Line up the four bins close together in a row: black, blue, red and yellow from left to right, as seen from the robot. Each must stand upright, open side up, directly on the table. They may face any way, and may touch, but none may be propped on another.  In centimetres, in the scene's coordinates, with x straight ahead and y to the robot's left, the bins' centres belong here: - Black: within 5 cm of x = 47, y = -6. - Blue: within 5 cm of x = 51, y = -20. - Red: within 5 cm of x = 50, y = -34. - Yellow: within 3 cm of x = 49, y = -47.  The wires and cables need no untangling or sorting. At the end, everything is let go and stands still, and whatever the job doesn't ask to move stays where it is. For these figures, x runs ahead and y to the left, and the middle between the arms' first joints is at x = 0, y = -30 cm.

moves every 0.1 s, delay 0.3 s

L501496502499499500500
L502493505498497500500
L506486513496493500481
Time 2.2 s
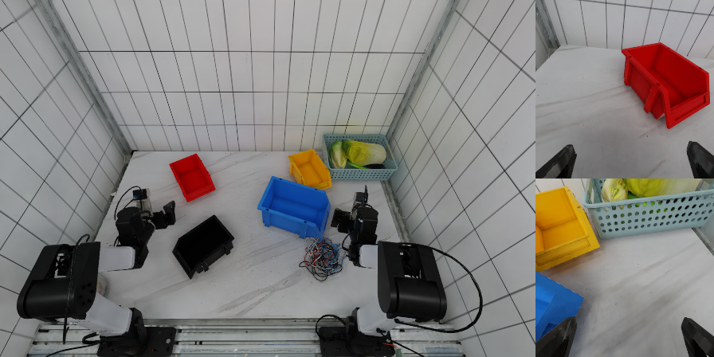C551 R573702377504545589599510490096 L405691379503535594599489501097

L509476521495490501481
L511472529493484501466
L509477531489479501475
L508488529485476501474
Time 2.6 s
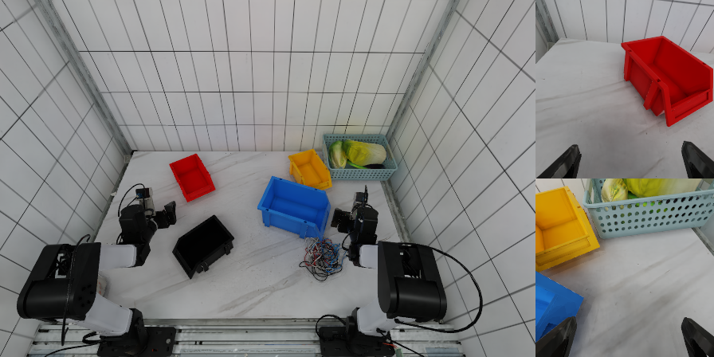C551 R573702377504545589599510490096 L407691381501539592599489503083

L504502525482475501486
L497514512483479502493
L495517506484481502500
L495514504487483502500
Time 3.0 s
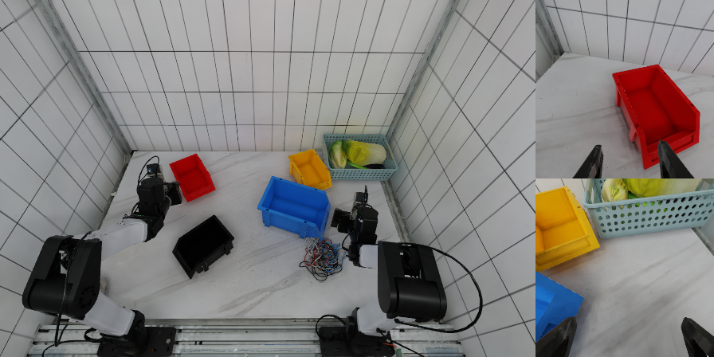C551 R573702377504545589599510490096 L415679394489543589598490517044

L499508508489485502500
L500504507492488501500
L499505504493490502500
L498506502494491502500
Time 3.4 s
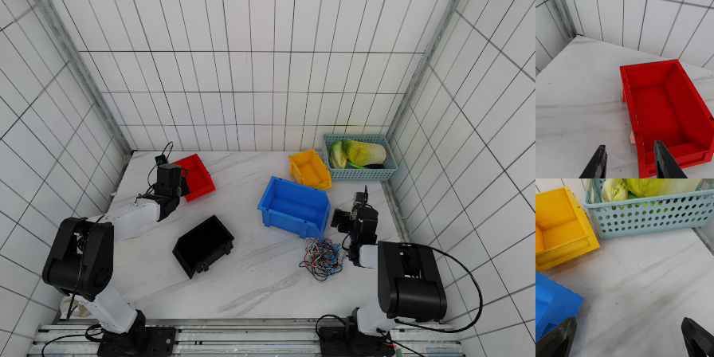C551 R573702377504545589599510490096 L416683400475555580594495534041

L499507503495492502500
L501506504495492502500
L500503503497494501500
L499502503497494501500
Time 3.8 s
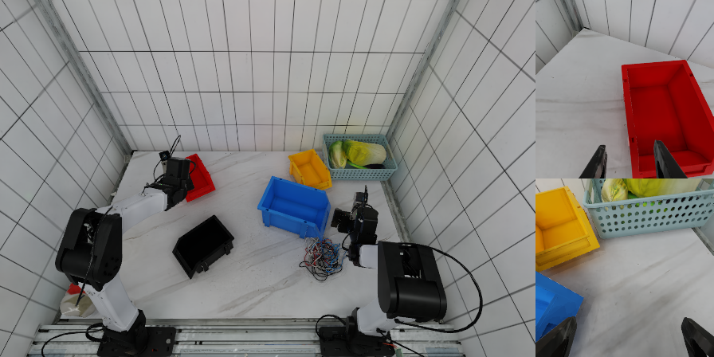C551 R573702377504545589599510490096 L417684403468559574591497541041

L499503502497495502500
L499502502498495502500
L499502500498497502500
L498500499499497502500
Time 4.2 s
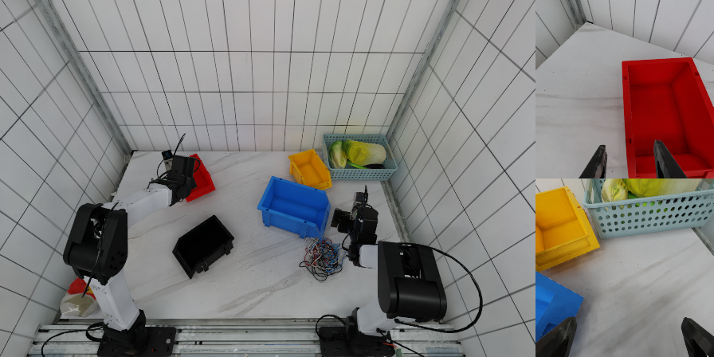C551 R573702377504545589599510490096 L418685404465561571589499545041

L498499500
L498498501
L499498501
hold
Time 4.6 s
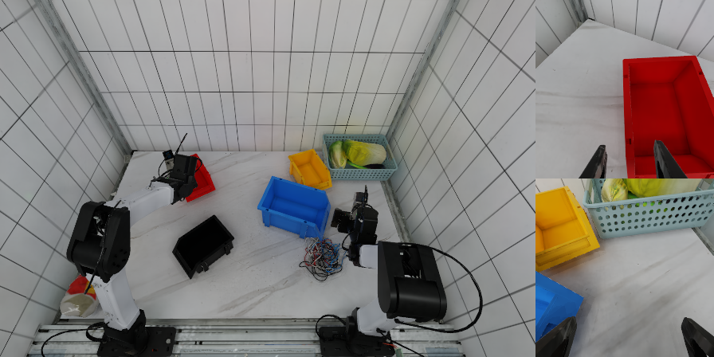C551 R573702377504545589599510490096 L418686405464562569588500547041

hold
hold
hold
hold
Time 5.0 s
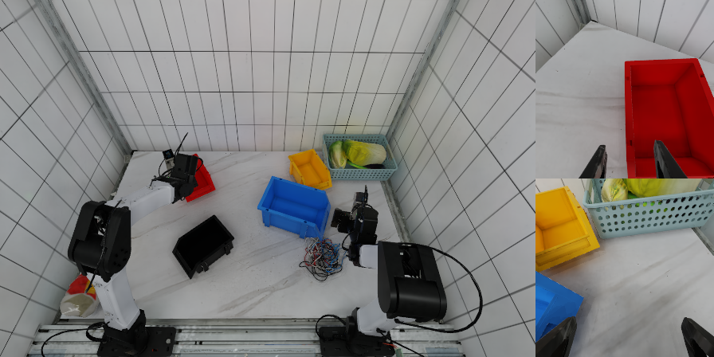C551 R573702377504545589599510490096 L417686405462562569588501548041

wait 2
L500504502
L499508503
L498518508
L496525512
L495527513
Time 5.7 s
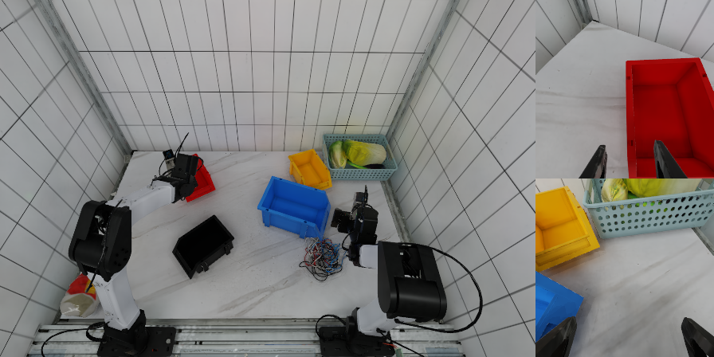C551 R573702377504545589599510490096 L417686405461562568587502549041

L495525512
L494518509
L494513506
L495509503501501499493
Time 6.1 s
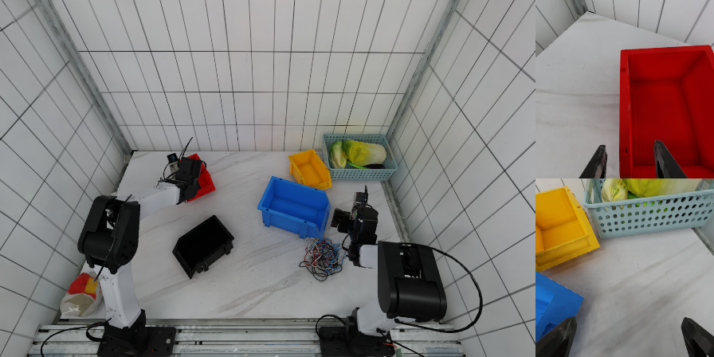C551 R573702377504545589599510490096 L418694407461563567587502549041

L497508501500501499493
L497507499500501499490
L497507499499501499494
L497507499499501499491
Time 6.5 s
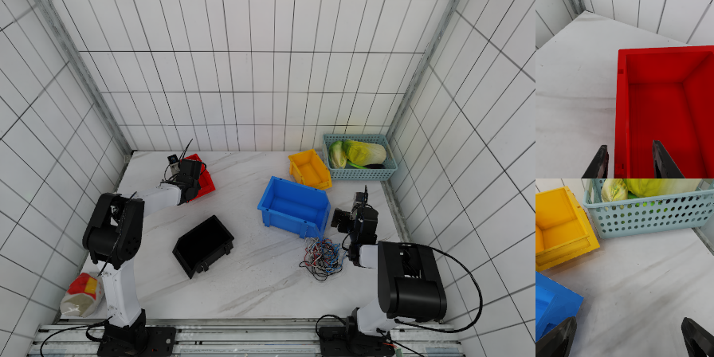C551 R573702377504545589599510490096 L417697409460561568587501549036

L497507498499501499494
L497507498499501499486
L499506498499501499489
L500502500500501500482
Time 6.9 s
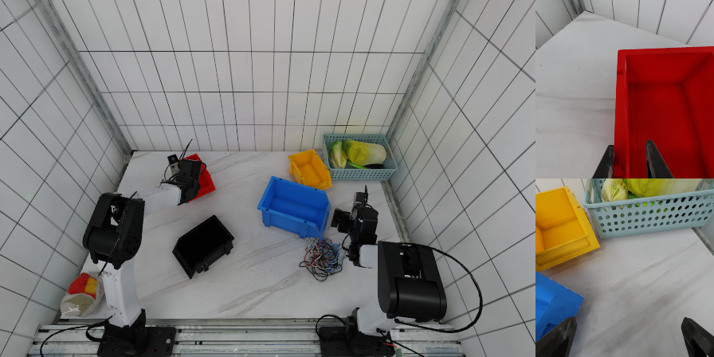C551 R573702377504545589599510490096 L417697410461561569587501549025

L501500501500501500488
L501497500500501500491
L501495500500500500491
L500488500500500500491
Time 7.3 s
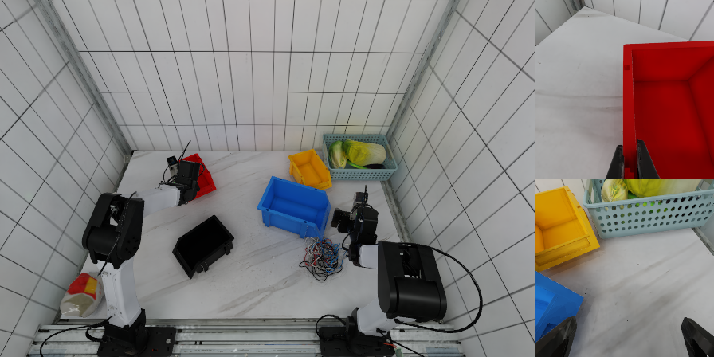C551 R573702377504545589599510490096 L416698409461562568587501549010

L500481500
L500476500
L500470500
L500470500
L500469500
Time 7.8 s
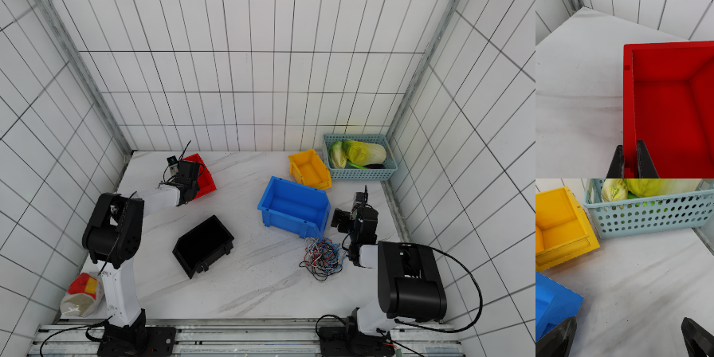C551 R573702377504545589599510490096 L416698409462562568587501548010

L500471500
L500472501503500499491
L500472502504499499491
L500472502504499499491
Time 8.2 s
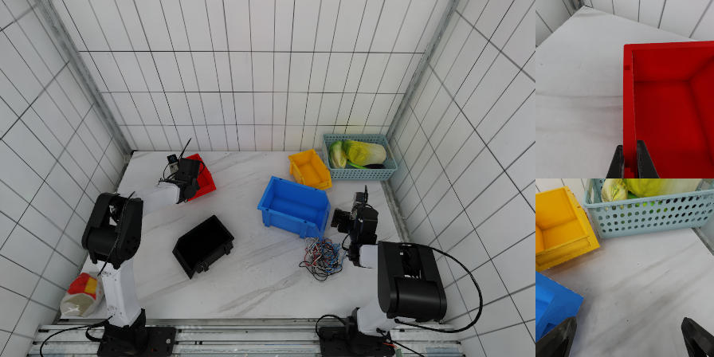C551 R573702377504545589599510490096 L416697409461564566588503548010

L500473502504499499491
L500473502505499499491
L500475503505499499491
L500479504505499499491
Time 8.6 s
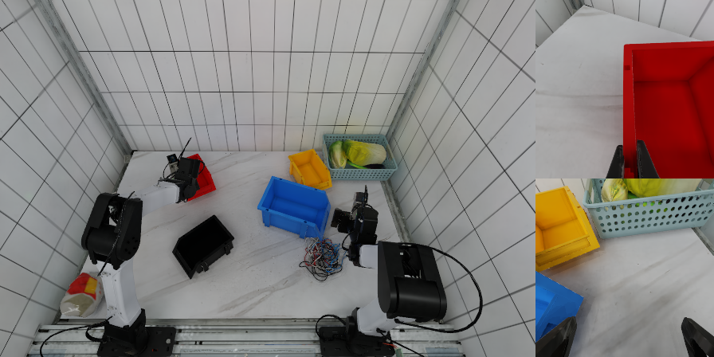C551 R573702377504545589599510490096 L416697409461565566588503548010

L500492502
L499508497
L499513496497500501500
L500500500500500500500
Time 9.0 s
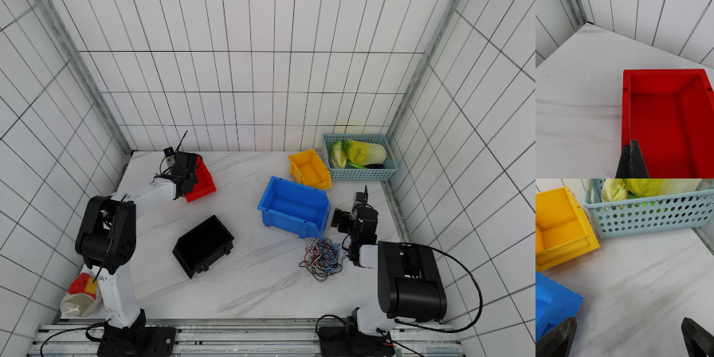C551 R573702377504545589599510490096 L416687410462561570588499548000

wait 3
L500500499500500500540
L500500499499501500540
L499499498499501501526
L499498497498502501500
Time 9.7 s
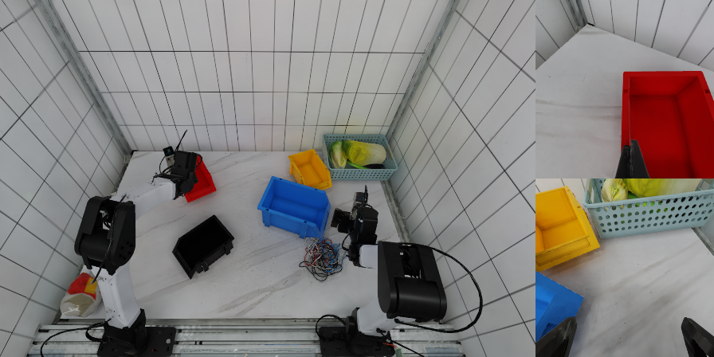C551 R573702377504545589599510490096 L416687410462561570588499548007

L500498497
L499497497
L500500498
L500504499
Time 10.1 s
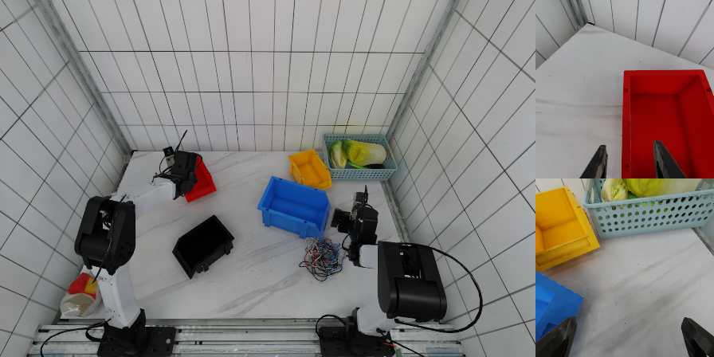C551 R573702377504545589599510490096 L416687410462561569588500548040

L500513499
L500522499
L500527500
L501528502
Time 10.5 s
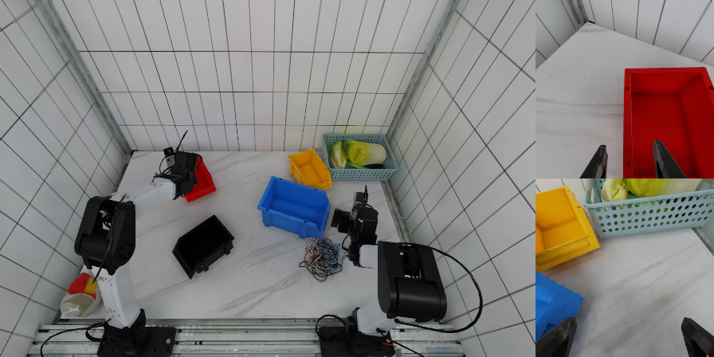C551 R573702377504545589599510490096 L416688409462562569588500548040

L501526504
L501524504
L501518503499502500494
L501513502499502500494
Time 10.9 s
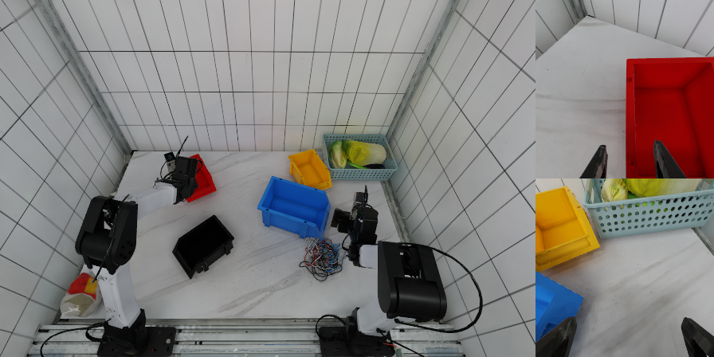C551 R573702377504545589599510490096 L416693408462562569588500548040

L500512501499502500490
L500512501498502501494
L500513500498502501491
L500513500498501501494
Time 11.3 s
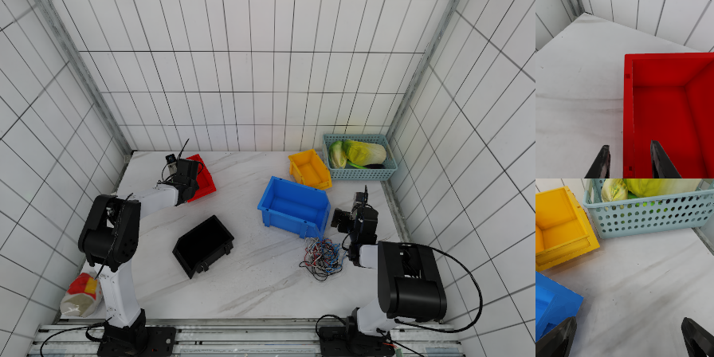C551 R573702377504545589599510490096 L416695409463561570588499548033

L500512500498501500486
L500509500498501500489
L500504500499501500482
L500500500501500500488
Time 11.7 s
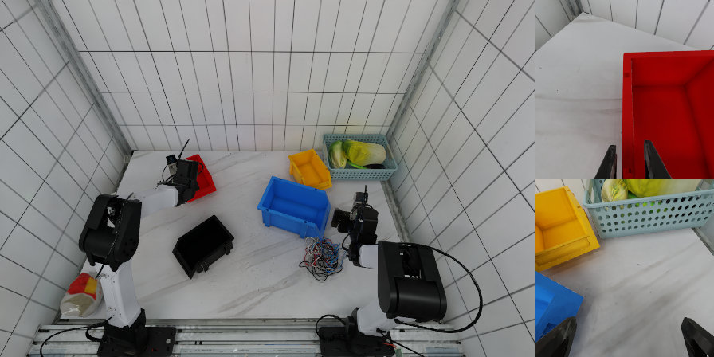C551 R573702377504545589599510490096 L416697409463561570588500547021

L501497500501500500491
L500494500500500500491
L500487500500500500491
L500480499
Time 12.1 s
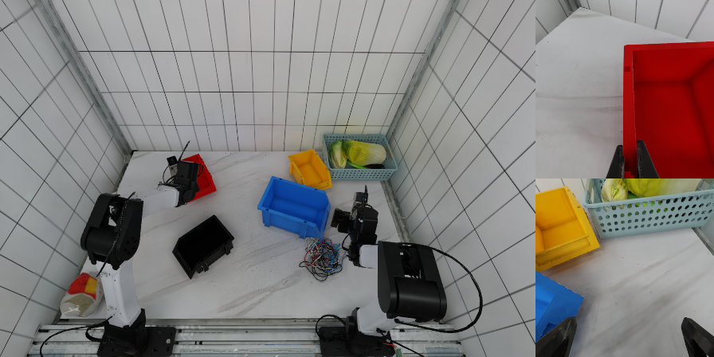C551 R573702377504545589599510490096 L416698409463562569589501546010

L500475499
L500470500
L500468500
L500468500
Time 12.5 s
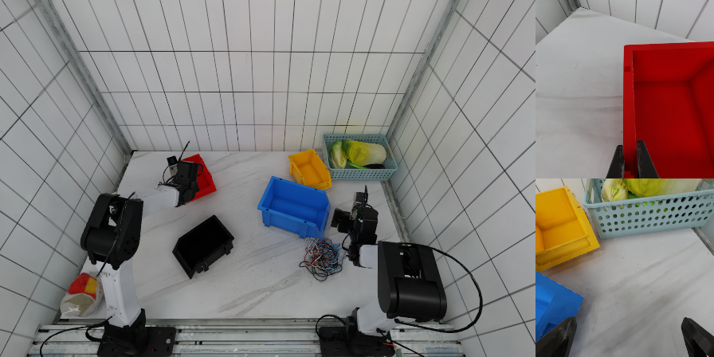C551 R573702377504545589599510490096 L416698409463562569589501546010

L500470501503499499491
L501471502504499499491
L501472503505499499491
L501472503505499499491
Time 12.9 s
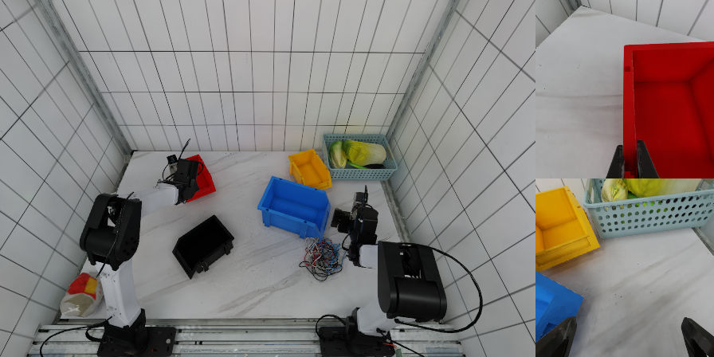C551 R573702377504545589599510490096 L416697408463564567589503546010

L501472503505499499491
L501473504505499499491
L501479505505499499491
L501489503503499499491
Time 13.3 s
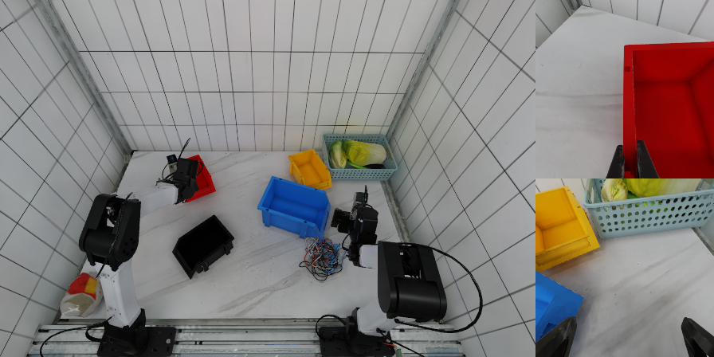C551 R573702377504545589599510490096 L416696408463565566589504546010

hold
L499504499
L499504500
L499504500
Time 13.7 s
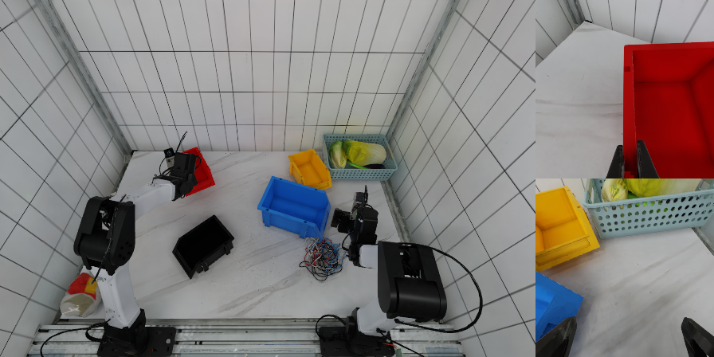C551 R573702377504545589599510490096 L416689409464562569589500546010

L499504500
L499504500
L499503500
L500504500
L500503500
L500504500
R499495501500498500500 L496504500500502501491
R498490501499497499500 L492504500500504500491
R493480503499492499500 L481504501500510500491
R489467507499487498500 L472502502499515500491
R486460511499482497484 L465496504501521499491
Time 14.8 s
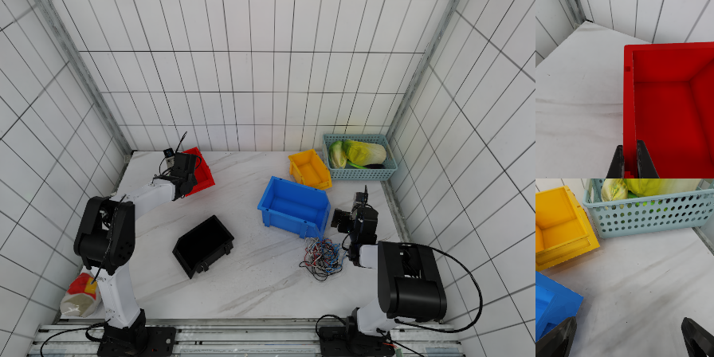C551 R573703377504546589599510490096 L416689409463562569588500547010

R483463511498478497484 L465486508503526499491
R484478505496481497491 L480481509505524498491
R481485502494479497488 L483481511506527499491
R478485502494477497489 L483485510505530499491
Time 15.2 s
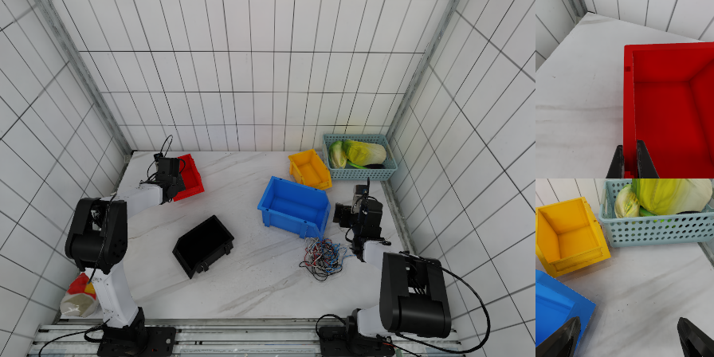C551 R571693379496545589600508500085 L404695408469566568592503539010

R482483503496481498494 L491489508504526499491
R481481505497479498490 L488495507504524499491
R479484504495477497490 L490501508504525499491
R478484505495474497485 L496508509504523498491
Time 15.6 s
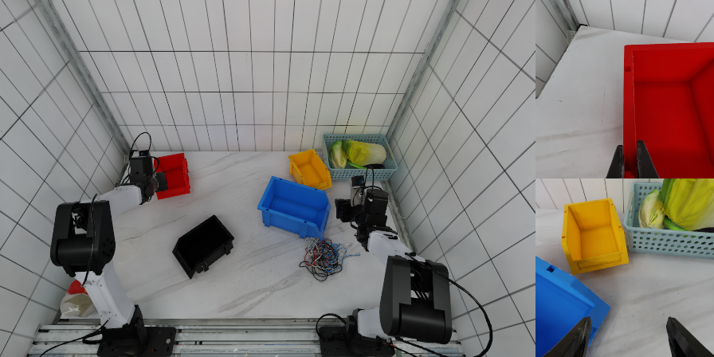C551 R567688381482550585598506518070 L392693410482566573597501522010

R476486506494472497489 L501516509504519498491
R475492503493471497485 L506515508504514499491
R474495502492471497490 L511510508504511499491
R474497500493470497495 L511505506504509498491
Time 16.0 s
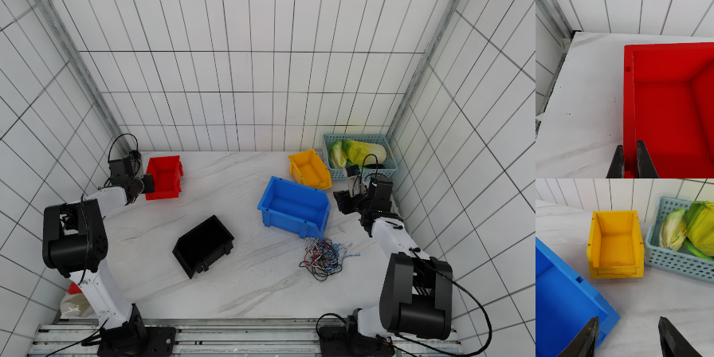C551 R562681385467552579593503537053 L385695410494565575600500508010

R473497499493470498500 L510504504503507498491
R473499498493470498500 L509505502502506498491
R473500497492470498500 L509506501501506498491
R472502496492470499500 L509506501501506498491
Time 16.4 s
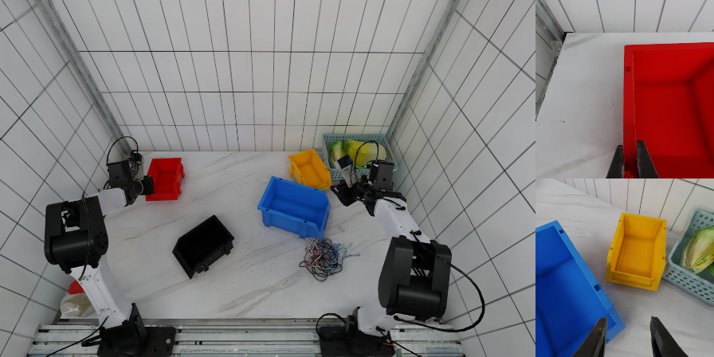C551 R557678389452558566581501559040 L385697411498564577600500502010

R471504494492470499500 L509507500501506498491
R476505490493477501500 L508506500501505498491
R479506489493479501500 L505504499500503499491
R481506489493481502500 L502500501
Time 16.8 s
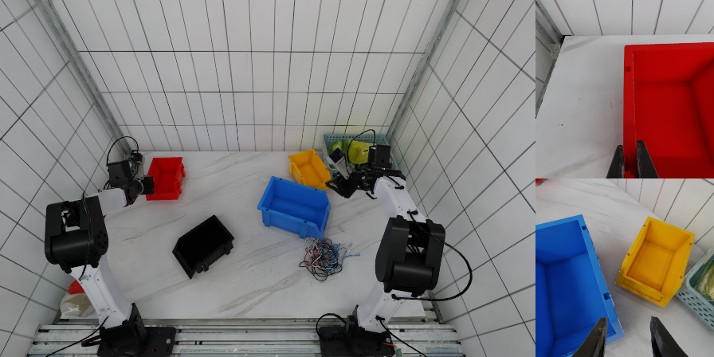C551 R552677393440563549564500577040 L386697412500563578600500501010

R482504493494483502500 L501500500
R483506492494484502500
R484507490494486503500
R485506492495487503500
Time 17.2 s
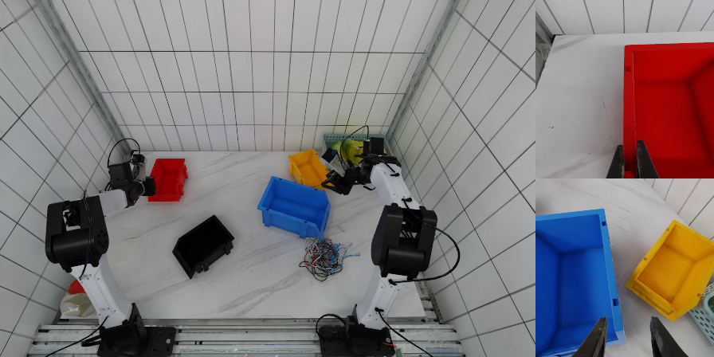C551 R548678393435567535549502587040 L387698412503563578600499497010

R487505492495489503500
R488504492496491504500
R489502492496493504500
R490500493496495505500
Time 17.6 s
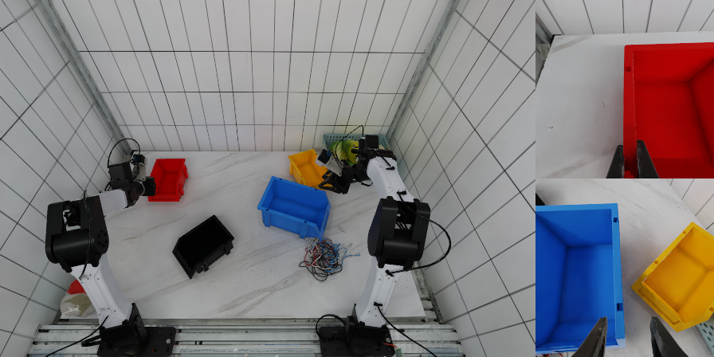C551 R546681393433569526539503592040 L388698412503563578600499497010

R490499494497496505500
R491499495497497505500
R491499494497497505500
R491499494497497505500
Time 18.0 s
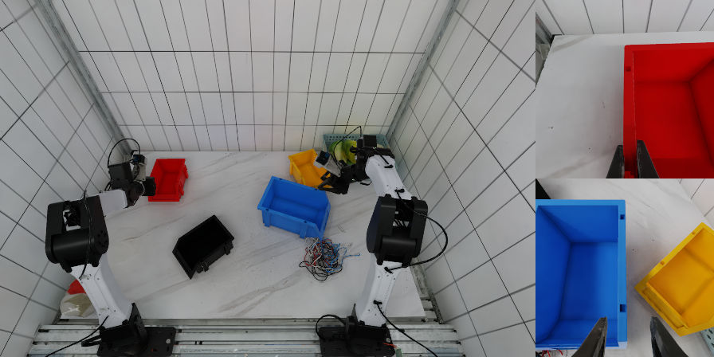C551 R545682393432570523535504594040 L388698412503563578600499497010

R492499495497498504500
R495499497498499503500
R497499499
hold
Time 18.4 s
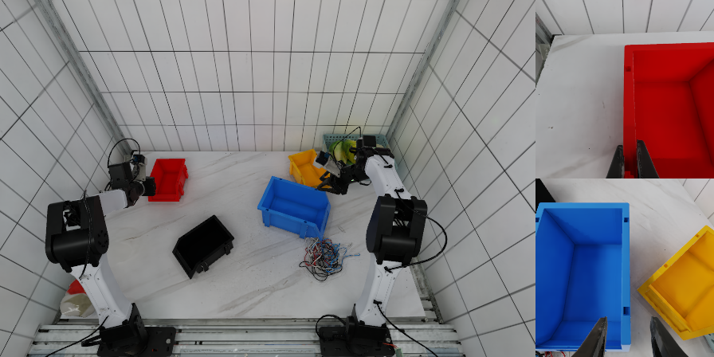C551 R544682392430569521533506594040 L388698412503563578600499497010

hold
hold
hold
R499505502 L499499500500500500531
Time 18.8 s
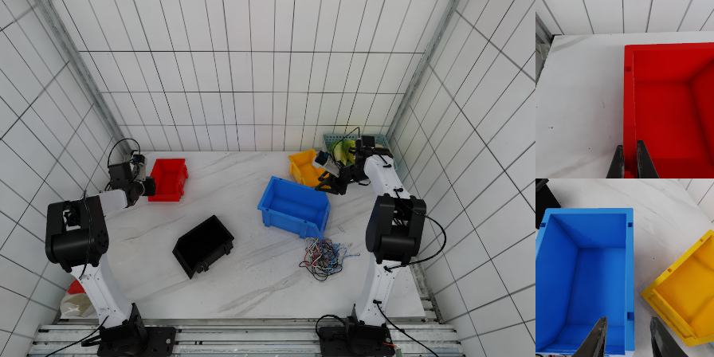C551 R543681392428567520532507594040 L388698412503563578600499497010

R497509503 L500498500500500500531
R492520507499499500500 L500493500500500500523
R488530510 L500488500
R488536509 L500484500
R490536507 L500480501
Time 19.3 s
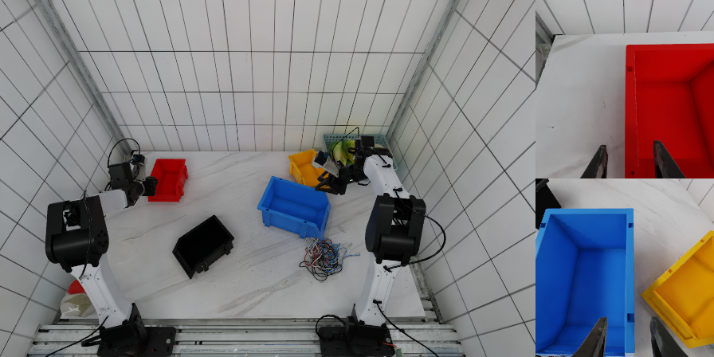C551 R542682392428567519532507595040 L387698412503563578600499497039

R495526505 L501469500
R498519505 L501458500
R500512504501502499494 L501451498
R501509502500501499494 L501450497
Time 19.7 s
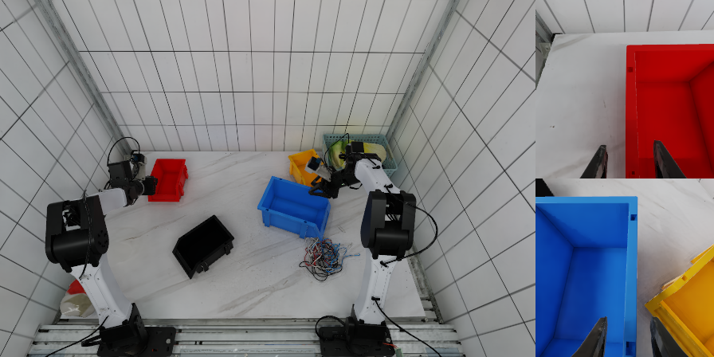C551 R538691394427567516529509595040 L387698412503564577600499497040

R501508501500501499490 L502463492
R501508500499501499493 L503477489
R501507499499501499491 L502487490
R501507499499501499494 L502491492
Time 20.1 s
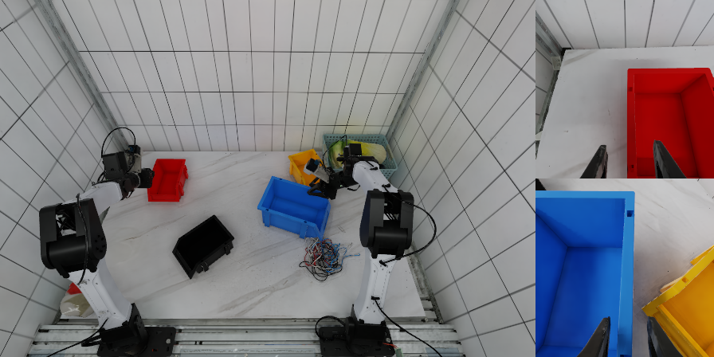C551 R537693395427567518530507595033 L387687412502563578600499497040

R501507499499501499486 L502492494
R501506499499501499489 L502491495
R501504499499501499483 L502490495
R502502500500501499488 L502490495
